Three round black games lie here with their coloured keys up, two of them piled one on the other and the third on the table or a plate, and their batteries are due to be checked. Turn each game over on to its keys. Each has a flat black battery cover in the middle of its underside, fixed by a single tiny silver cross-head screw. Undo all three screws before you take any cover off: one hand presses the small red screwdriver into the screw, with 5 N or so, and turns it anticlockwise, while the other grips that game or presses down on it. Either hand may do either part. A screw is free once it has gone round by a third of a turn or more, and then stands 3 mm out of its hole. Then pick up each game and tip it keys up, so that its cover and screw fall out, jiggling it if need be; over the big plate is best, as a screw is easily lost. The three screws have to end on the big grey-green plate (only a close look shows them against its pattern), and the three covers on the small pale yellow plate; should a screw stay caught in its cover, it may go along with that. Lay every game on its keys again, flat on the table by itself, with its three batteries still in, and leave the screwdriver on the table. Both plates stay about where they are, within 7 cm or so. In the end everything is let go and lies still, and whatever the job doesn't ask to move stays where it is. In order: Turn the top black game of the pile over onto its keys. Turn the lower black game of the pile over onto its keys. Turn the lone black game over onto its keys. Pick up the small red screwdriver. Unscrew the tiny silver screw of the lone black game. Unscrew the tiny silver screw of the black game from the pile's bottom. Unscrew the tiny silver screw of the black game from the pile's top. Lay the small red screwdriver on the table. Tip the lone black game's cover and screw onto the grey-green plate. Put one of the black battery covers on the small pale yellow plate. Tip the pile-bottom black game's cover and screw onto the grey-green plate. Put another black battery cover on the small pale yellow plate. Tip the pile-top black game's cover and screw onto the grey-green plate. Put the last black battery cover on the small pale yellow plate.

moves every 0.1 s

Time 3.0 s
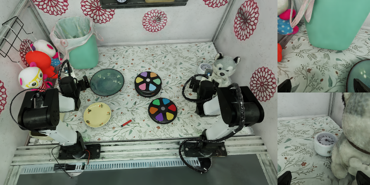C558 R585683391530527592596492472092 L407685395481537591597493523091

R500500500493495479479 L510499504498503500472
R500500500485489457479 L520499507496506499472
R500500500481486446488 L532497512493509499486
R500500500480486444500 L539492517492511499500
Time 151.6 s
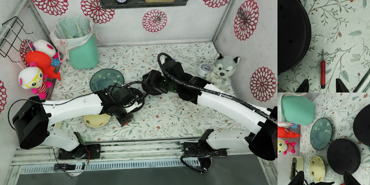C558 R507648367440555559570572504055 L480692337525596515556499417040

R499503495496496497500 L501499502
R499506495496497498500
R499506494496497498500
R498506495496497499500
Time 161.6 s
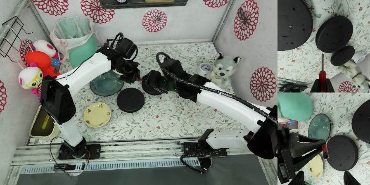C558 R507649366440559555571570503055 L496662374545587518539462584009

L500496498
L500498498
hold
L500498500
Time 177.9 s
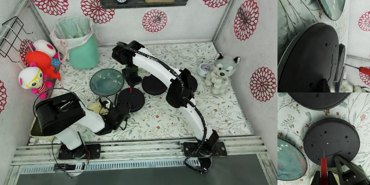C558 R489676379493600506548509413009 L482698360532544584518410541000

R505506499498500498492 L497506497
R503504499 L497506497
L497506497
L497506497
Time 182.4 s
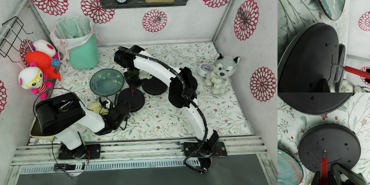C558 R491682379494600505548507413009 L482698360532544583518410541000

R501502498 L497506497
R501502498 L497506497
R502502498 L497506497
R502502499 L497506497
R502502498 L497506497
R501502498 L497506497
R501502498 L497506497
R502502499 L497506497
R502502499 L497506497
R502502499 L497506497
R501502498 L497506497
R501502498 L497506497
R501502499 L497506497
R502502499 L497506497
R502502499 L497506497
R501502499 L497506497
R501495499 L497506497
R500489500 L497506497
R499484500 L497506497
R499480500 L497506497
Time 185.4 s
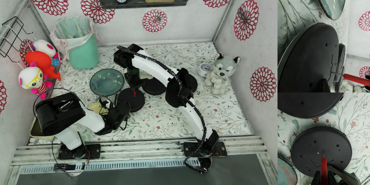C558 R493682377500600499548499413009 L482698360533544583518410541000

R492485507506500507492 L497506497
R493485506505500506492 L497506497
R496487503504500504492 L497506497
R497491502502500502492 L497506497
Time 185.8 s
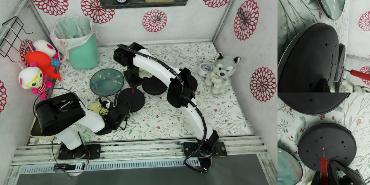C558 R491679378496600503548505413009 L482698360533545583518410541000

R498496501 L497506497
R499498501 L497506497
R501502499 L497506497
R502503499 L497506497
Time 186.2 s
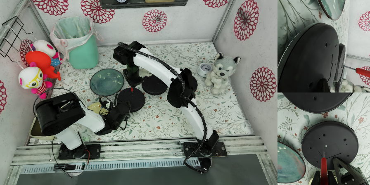C558 R490677379494600505548507413009 L482698360533545583518410541000

R502504499 L497506497
R502504499 L497506497
R501504499 L497506497
R501505500 L497506497
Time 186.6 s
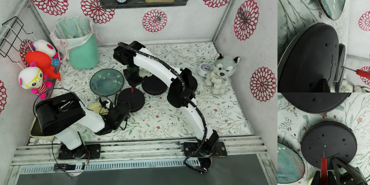C558 R491677378494600504548507413009 L482698360533545583518410541000

R501504500 L497506497
R500504500 L497506497
R500504500 L497506497
R500504500 L497506497
R500504501 L497506497
R500503500 L497506497
L497506497
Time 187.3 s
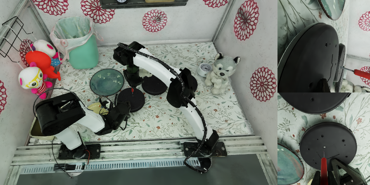C558 R491678378495600504548506413009 L482698360533545583518410541000

L497506497
L497506497
R500501500501500501492 L497506497
R501502500 L497506497
R501503500502500502492 L497506497
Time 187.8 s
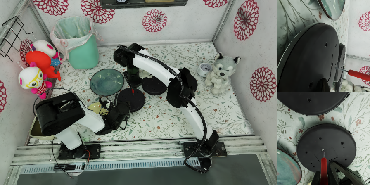C558 R491680378497600502548504413009 L482698360533545583518410541000

R499497501503500504492 L497506497
R497492502504500505492 L497506497
R497494502504500504492 L497506497
R497494502503500504492 L497506497
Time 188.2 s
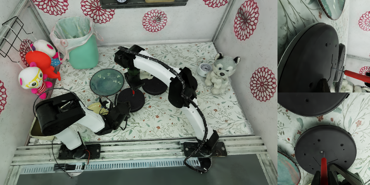C558 R492682377496600503548504413009 L482698360533545583518410541000

R497494502503500503492 L497506497
R497494502502500503492 L497506497
R497494502502500503492 L497506498
R498494502502500503492 L497506497
R497494502502500503492 L497506497
R497494502502500503492 L497506497
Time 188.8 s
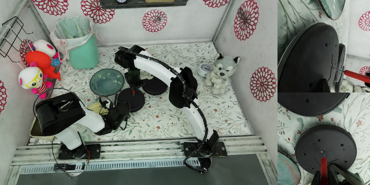C558 R492682378495600503548505413009 L482698360533545583518410541000

R497495502502500502492 L497506497
R499494500 L497506497
R499494500 L497506497
R500495500 L497506497
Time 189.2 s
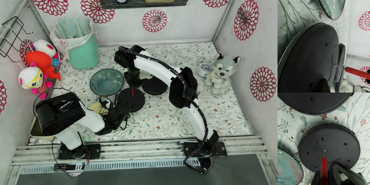C558 R491682378494600505548507413009 L482698360533545583518410541000

R501496499 L497506497
R502497499 L497506497
R502498499 L497506497
R502500499 L497506497
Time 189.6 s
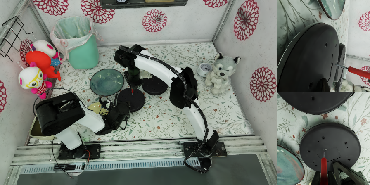C558 R491681378493600506548508413009 L482698360533545583518410541000

R501500498 L497506497
R501500498 L497506497
R501500499 L497506497
L497506497
L497506497
L497506497
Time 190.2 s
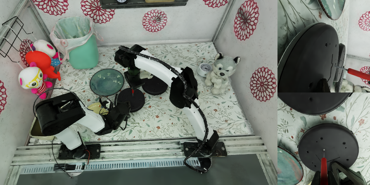C558 R491681378494600505548507413009 L482698360533545583518410541000

L497506497
L497506497
L497506497
L497506497
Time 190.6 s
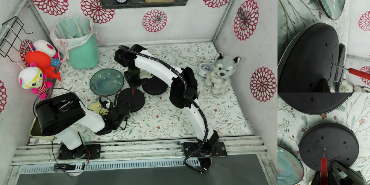C558 R491680378493600505548508413009 L482698360533545583518410541000

L497506498
R500502500 L497506497
R500504500 L497506497
R500507500499500499492 L497506497
R501509500 L497506497
R501511500498500498492 L497506497
R500511500 L497506497
R500510500 L497506497
R500510500 L497506497
R500511500 L497506497
R500511500 L497506497
R500510500 L497506497
R500508500 L497506497
R500503499 L497506497
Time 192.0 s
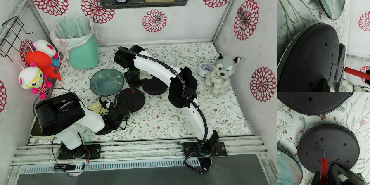C558 R491682378495600504548506412009 L482698360533545583518410541000

R500502500 L497506497
R500502500 L497506497
R500502500 L497506497
R500502500 L497506497
R500502500 L497506497
R500502500 L497506497
R500502500 L497506498
L497506497
L497506497
L496506497
L497506497
L497506497
L497506497
L497506497
L497506497
L497506497
L496506497
R497502498 L497506497
R495501496 L497506497
R493501496 L497506497
R493501497 L497506497
R494501497501477499492 L497506497
R494501496502454499492 L497506497
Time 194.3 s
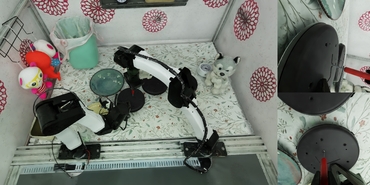C558 R490682378495600504555506416009 L482698360533545583518410541000

R495501496502434498492 L497506497
R495501496502424498492 L497506497
R496501496502419498492 L497506497
R496500495502417498492 L496506497
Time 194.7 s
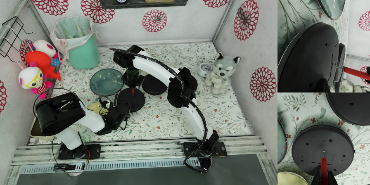C558 R487682378494600502595507469009 L482698360533545583518410541000

R497501495500461499492 L496506497
R498501494499506500492 L496506497
R499501494497542501492 L496506497
R499501494496562502492 L496506497
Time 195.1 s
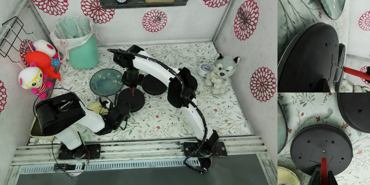C558 R487682378494600502595507469009 L482698360533545583518410541000

R499501494495572502492 L496506497
R498501494496578503492 L497506497
R500501495497558502492 L497506497
R502501497498536502492 L496506497
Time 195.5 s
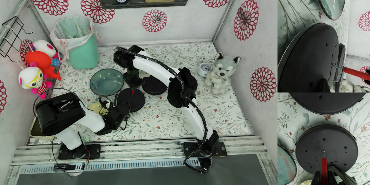C558 R490682378496600503559505419009 L482698360533544583518410541000

R503501498499519501492 L497506497
R502501499499510501492 L497506497
R500501499500506501492 L498506497
R500501499500504501492 L498506497
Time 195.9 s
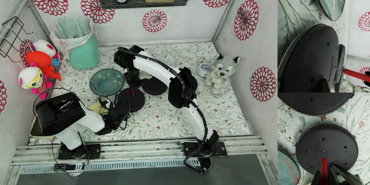C558 R491683378496600504551505414009 L481698360532544584518410541000

R500501499500504501492 L498506497
R500501500500503501492 L498506497
R500501499500503501492 L498506497
L498506497
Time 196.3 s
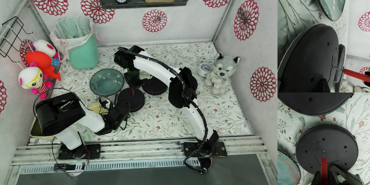C558 R491683378496600504550506414009 L481698360532544584518410541000

L498506497
L498506497
L498506497
R499495500 L498506497
R498489501 L498506497
R497484501 L498506497
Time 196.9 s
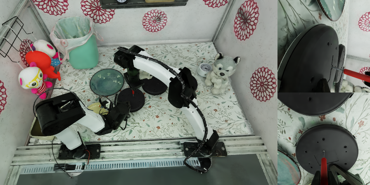C558 R491682378497600503550505413009 L481698360532544584518410541000

R497480501 L498506497
R498481500 L498506496
R498481500501502503492 L498506497
R497482500502502504492 L498506497
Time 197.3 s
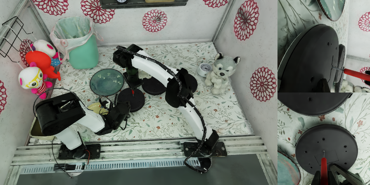C558 R491682378498600502550502413009 L481698360532544584518410541000

R496484500502502504492 L498506497
R496484500503501504492 L498506496
R497484500503501504492 L498506496
R497484501503502504492 L498506497
R497484501503502504492 L498506497
R497484501503502504492 L498506497
R497484501503501504492 L498506496
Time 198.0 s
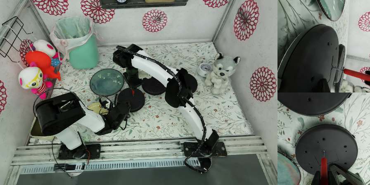C558 R491682378499600501549502413009 L481698360532544584518410541000

R497484501503501504492 L498506496
R497485501503501504492 L498506497
R497485501503501504492 L498506497
R497485501502500504492 L498506496
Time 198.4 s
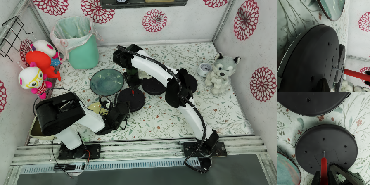C558 R491682378499600501548502412009 L481698360532544584518410541000

R498486500502500504492 L498506496
R498487500502499503492 L498506496
R500492500 L498506497
R502505500 L498506497
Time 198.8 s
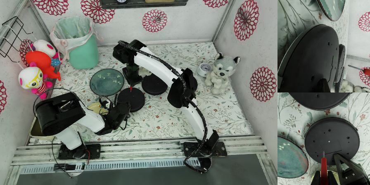C558 R489674379491599507547510412009 L481698360532544584518410541000

R504516498497499495492 L498506497
R504517498496499495492 L498506497
R504517498496499495492 L498506497
R504516498497500495492 L498506497
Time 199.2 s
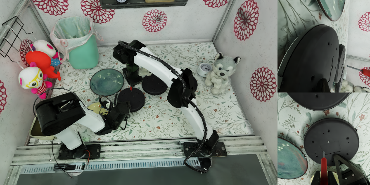C558 R489676379492600506547509412009 L481698360532544584518410541000

R503513499498500496492 L498506497
R502507499 L498506497
R501502500 L498506497
L498506497
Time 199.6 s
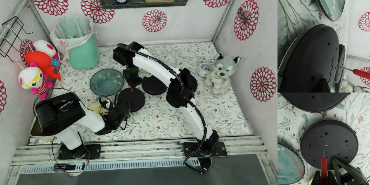C558 R490678378495600504547506412009 L481698360532544584518410541000

L498506497
L498506497
L498506497
L498506497
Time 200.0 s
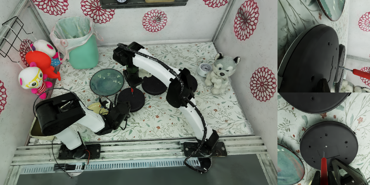C558 R490679378495600504548506412009 L481698360532544584518410541000

L498506497
L498506497
R501499500500500501492 L498506497
R503499499501500502492 L498506497
R504499499 L498506497
R504492501503500505492 L498506497
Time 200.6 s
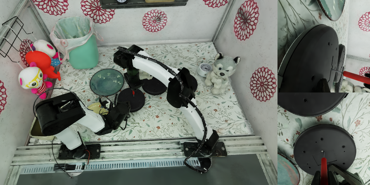C558 R492683377498600502548503412009 L481698360532544584517410541000

R501488503504500506492 L498506497
R500491503503499505492 L498506497
R499491503503499504492 L498506497
R499490503502500504492 L498506497
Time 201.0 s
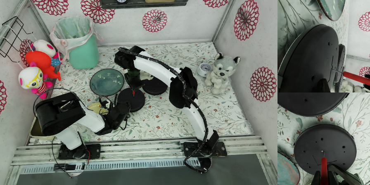C558 R492683377496600503548505413009 L482698360532544584517410541000

R499490503502500504492 L498506497
R499490503502500503492 L498506497
R499490503502500503492 L498506497
R499490503502500503492 L498506497
R499490503502500503492 L498506497
R499491502502500503492 L498506497
R499491501502500503492 L498506497
R499492501 L498506497
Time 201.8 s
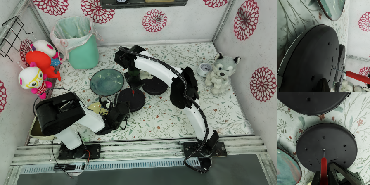C558 R492680377494600505549508413009 L482698360532544584517410541000

R500496501 L498506497
R501502500 L498506497
R501504500 L498506497
R501504500 L498506497
R501504499 L498506497
R500504500 L498506497
R500504500 L498506497
R500504500 L498506497
R500504500 L498506497
